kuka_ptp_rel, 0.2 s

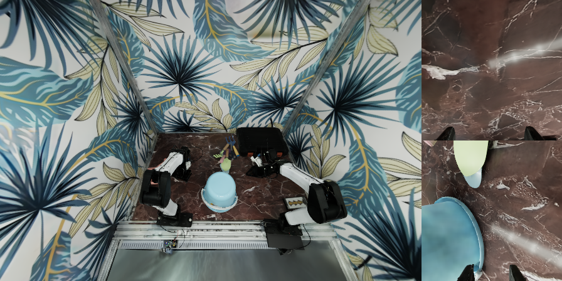R joints 14 85 50 -37 -36 9, 268 -135 104, 10 64 -76, 22 -76 -61, 31. L joints -6 88 57 -67 -3 11, 215 294 81, -16 8 -98, -29 -96 -3, 60. Camera -133 90 914, 64 4 -77, 6 -100 0

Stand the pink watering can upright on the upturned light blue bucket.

R: PTP_REL {A1 0.02, A2 0.13, A3 0.15, A4 -0.32, A5 0.15, A6 -0.06}
R: GRIP(31.8)
L: PTP_REL {A1 -4.07, A2 3.45, A3 2.03, A4 0.83, A5 -7.47, A6 -3.27}
L: GRIP(59.6)
